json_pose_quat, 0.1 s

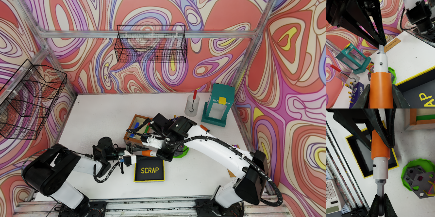R 180 -58 189, 6 24 -97, 93 -36 -3, 9. L 207 21 151, 4 -100 -5, -77 0 -63, 28. Camera -124 -49 874, 64 -2 -77, -3 -100 0
{"right": {"position": [0.180, -0.058, 0.189], "rotation": [0.082, -0.820, -0.559, -0.092], "gripper": 0.009}, "left": {"position": [0.207, 0.021, 0.151], "rotation": [0.283, 0.321, -0.648, 0.630], "gripper": 0.028}}

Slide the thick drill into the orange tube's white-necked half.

{"right": {"position": [0.178, -0.072, 0.185], "rotation": [0.055, -0.826, -0.557, -0.075], "gripper": 0.024}, "left": {"position": [0.208, 0.022, 0.149], "rotation": [0.283, 0.326, -0.647, 0.629], "gripper": 0.000}}
